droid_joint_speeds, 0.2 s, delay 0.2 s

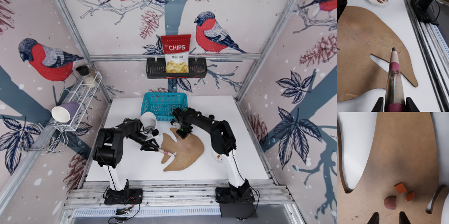R joints 36 132 109 -68 1 -11, 356 -52 39, -2 -2 -100, 72 -69 0, 21. L joints -7 106 64 -65 57 88, 243 129 102, -29 -80 -52, -94 12 33, 24. Camera -118 60 891, 63 -1 -77, -1 -100 0

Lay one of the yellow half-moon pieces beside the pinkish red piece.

[-0.28, -0.53, -0.80, 0.27, -0.02, 0.63, 0.75, 0.00, 0.00, 0.00, 0.00, 0.00, 0.00, 1.00]
